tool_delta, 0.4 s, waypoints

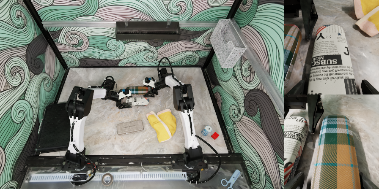R 24 915 652, -86 50 -6, -6 2 100, 77. L -80 916 560, 87 49 -2, -2 -1 -100, 78. Camera 933, 0 83 56, 100 -1 0

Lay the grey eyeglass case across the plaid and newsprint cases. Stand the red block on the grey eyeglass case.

R525496455499498500501 L523504457501497499501
